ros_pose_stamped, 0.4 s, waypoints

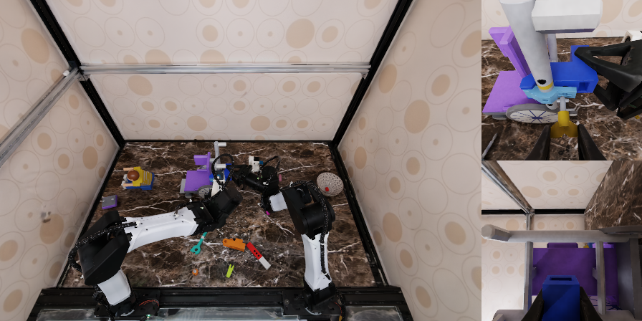R 449 -20 151, 50 86 0, 0 0 -100, 30. L 348 10 154, 87 0 -49, 0 -100 -1, 27. Camera -109 -58 888, 64 -1 -77, 0 -100 1
right_pose: {position: {x: 0.4488, y: -0.0203, z: 0.1506}, orientation: {x: -0.682, y: 0.186, z: -0.183, w: 0.683}}
right_gripper: {position: 0.0300}
left_pose: {position: {x: 0.3477, y: 0.0095, z: 0.1537}, orientation: {x: -0.864, y: 0.005, z: -0.503, w: 0.004}}
left_gripper: {position: 0.0269}

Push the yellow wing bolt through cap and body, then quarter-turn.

right_pose: {position: {x: 0.4484, y: -0.0200, z: 0.1506}, orientation: {x: -0.683, y: 0.185, z: -0.182, w: 0.683}}
right_gripper: {position: 0.0240}
left_pose: {position: {x: 0.3472, y: 0.0076, z: 0.1571}, orientation: {x: -0.866, y: 0.024, z: -0.500, w: -0.009}}
left_gripper: {position: 0.0215}
